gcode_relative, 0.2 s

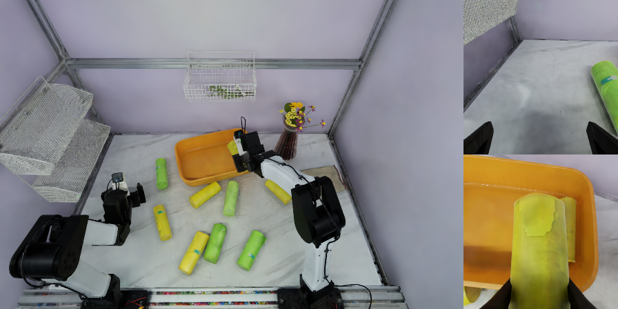R 483 -107 123, 63 22 -74, 38 -92 5, 45. L 375 346 87, 89 28 -36, 27 -96 -10, 94. Camera -114 -58 883, 63 -1 -77, -1 -100 0

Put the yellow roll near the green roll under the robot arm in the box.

T1 G91 G1 X28.8 Y15.5 Z-9.3 A-0.1 B-0.5 C-1.1 S15.2
